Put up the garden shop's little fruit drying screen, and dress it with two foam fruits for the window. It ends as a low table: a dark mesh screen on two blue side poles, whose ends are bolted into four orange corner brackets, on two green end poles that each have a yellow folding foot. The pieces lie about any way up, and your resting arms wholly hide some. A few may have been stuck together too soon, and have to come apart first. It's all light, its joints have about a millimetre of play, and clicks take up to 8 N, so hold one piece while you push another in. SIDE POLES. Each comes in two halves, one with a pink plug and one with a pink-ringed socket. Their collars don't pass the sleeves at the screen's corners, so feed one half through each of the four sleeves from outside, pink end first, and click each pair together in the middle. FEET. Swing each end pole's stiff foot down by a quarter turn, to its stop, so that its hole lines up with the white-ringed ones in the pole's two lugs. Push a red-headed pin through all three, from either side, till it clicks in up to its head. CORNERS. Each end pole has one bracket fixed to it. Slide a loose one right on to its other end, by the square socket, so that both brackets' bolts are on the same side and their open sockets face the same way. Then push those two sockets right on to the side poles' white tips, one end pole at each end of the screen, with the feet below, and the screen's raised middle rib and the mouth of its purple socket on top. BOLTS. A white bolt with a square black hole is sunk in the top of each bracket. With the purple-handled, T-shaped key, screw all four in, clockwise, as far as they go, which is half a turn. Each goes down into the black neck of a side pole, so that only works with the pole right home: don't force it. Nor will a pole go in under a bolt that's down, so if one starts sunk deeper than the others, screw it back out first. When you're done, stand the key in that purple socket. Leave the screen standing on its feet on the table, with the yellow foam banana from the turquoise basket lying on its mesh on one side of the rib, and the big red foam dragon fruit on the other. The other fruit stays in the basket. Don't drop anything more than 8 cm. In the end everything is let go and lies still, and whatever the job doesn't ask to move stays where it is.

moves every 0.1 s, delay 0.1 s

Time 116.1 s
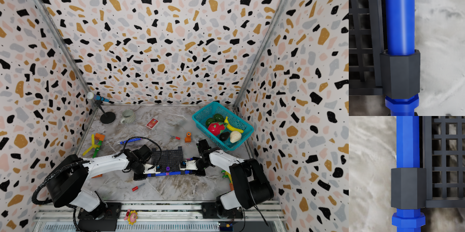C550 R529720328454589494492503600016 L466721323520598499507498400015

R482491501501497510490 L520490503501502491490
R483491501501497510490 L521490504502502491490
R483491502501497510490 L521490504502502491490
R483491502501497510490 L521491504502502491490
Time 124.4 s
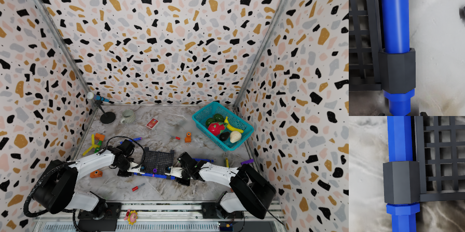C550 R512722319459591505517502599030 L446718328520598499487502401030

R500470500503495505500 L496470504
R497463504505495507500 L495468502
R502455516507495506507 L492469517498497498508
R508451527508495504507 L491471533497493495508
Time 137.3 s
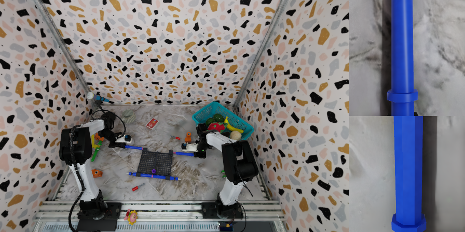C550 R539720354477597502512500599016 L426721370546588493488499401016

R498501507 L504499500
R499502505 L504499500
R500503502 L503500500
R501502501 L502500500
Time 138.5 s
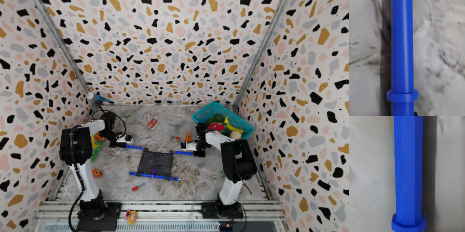C550 R538720356478597503512500599016 L427721369547588493488499401016

R496502497499500499490 L500500496
R498502497
R499502498
hold
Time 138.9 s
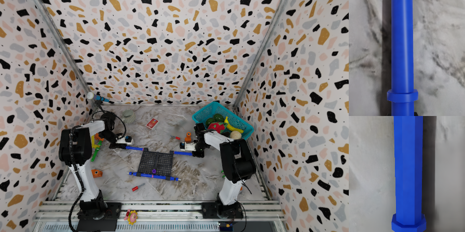C550 R537721355478598502512500599016 L427721368547588493488499401016

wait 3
R499500499500499500490
R498499499 L501500500501500501490
R498499499
L502500500
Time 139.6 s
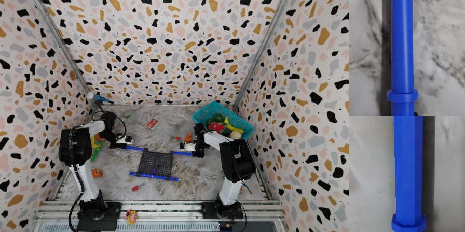C550 R536721355478598502511500599016 L428721368547588494488500401016

R499499499 L503500500
R498499499 L503501500
R497499499 L504501499
R496499499499501501490 L504500499
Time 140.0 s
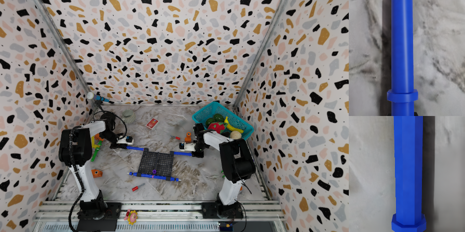C550 R536721355478598502511500599016 L429721368547588494487500401016

R495499500 L503500500
R494500500 L503500500
R495500500
R497500500
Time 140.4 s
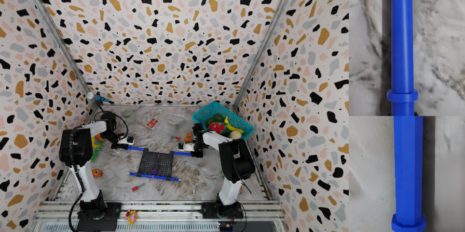C550 R534721355478598502511501599016 L431721368547588494487500401016

hold
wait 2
R492499500500500501490 L506500499
R486498501501500502490 L514499497500499499490
R476498503 L524499496
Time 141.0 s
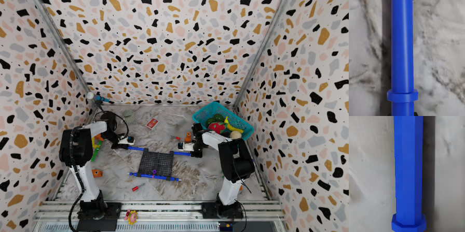C550 R532720355478598502512501599016 L433721367546588494487500401016

R472499504501500503490 L528499497500499497490
R477499505501500503490 L521500500500499497490
R480498505501501503490 L519499501500498497490
R482498505501501503490 L517499501500498497490
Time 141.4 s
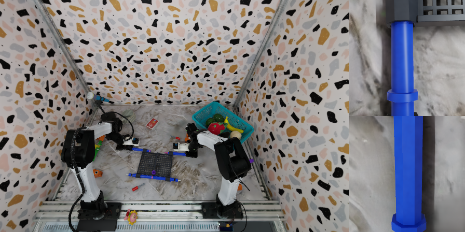C550 R526721355478597502511501599016 L439721366547588493487499401016

R480498505501501503490 L518498501500498497490
R484498504501500503490 L514498502501499497490
R486498504501500503490 L512498503501499498490
R488498504501500503490 L510498502
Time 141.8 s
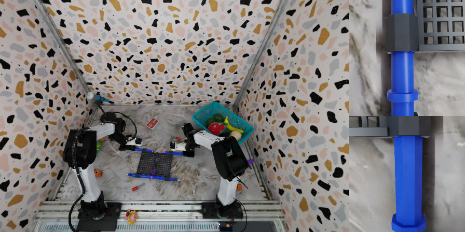C550 R522721356477597502511501599016 L443721365547588493488499401016

R486498504501500503490 L512498502
R486497504502500503490 L511498502
R487497504502500503490 L511498502
R488497504 L510498502
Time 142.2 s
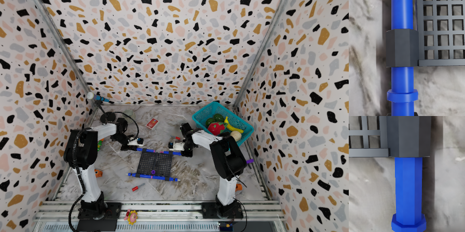C550 R519721356477597502512501599016 L447721365547588493488499401016

R490498504 L507499502
R492498504 L504499503
R494498504 L502499503
R495497504 L502498503
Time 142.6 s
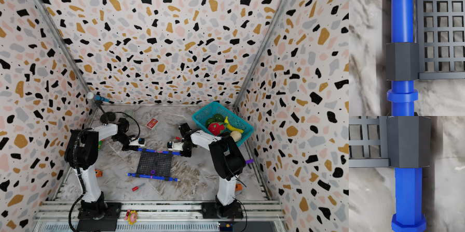C550 R518721356476597502512501599016 L448721365547588493488498401016

R495497503 L502498503
R495497503 L502498503
R495498503 L502499503
R496498502 L502499502
R497498501 L501499502
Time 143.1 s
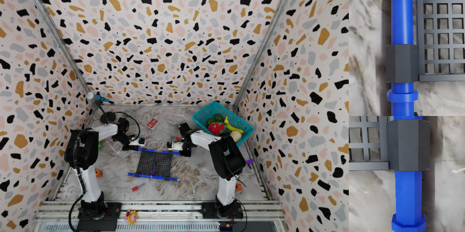C550 R517721357476597503512500599016 L448721365548587494488499401016

R498498501
hold
hold
hold
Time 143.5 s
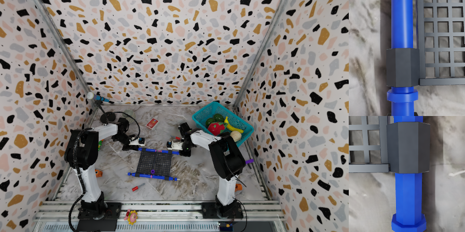C550 R517720357475597503512500599016 L448721365549587494488499401016

hold
R498500499
R496501499
R495501499
R494501500
R494501501
R494502501
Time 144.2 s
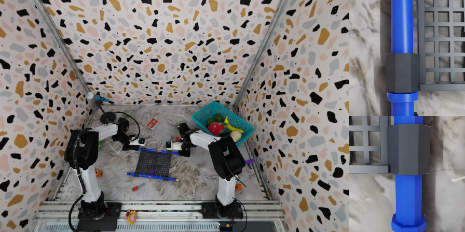C550 R515720357474597503511500599016 L448720365549587494488500401016

R495502501
R495502501
R495502502
R494502502
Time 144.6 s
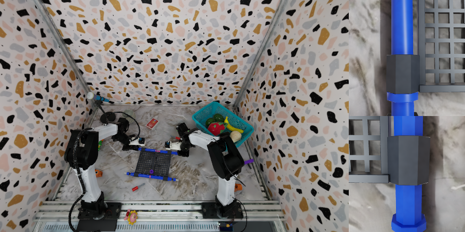C550 R514720357474597503512500599016 L448721365549587494488500401016

R494502502
R495501502
R497500502
R498500502
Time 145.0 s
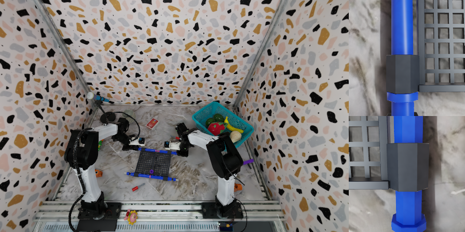C550 R513721357474597503512501599016 L448721365549587494488500401016

R498500501
R498500501
R498501501
hold
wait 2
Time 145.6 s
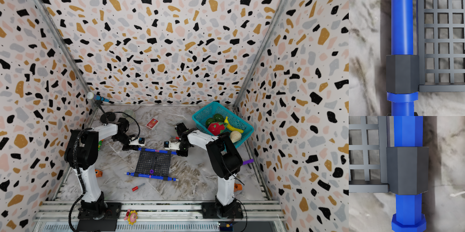C550 R512721357474597503512500599016 L448721365549587494488500401016

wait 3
R499499500 L501500500
R497498500 L502499500
R494498500500500501490 L503499500500500499490
R491497500 L504498499
R490497500 L505498499
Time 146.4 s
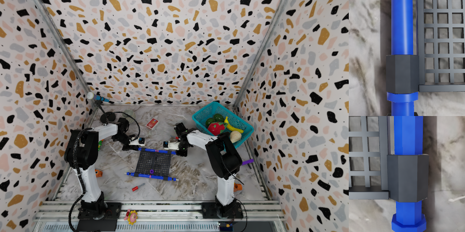C550 R511720358475597504511499599016 L448720365549587494488499401016

R488497500499500502490 L505498499500501498490
R488496499499500503490 L507498498
R485495500499499504490 L509497498500501496490
R485495500500499505490 L509497498500501496490
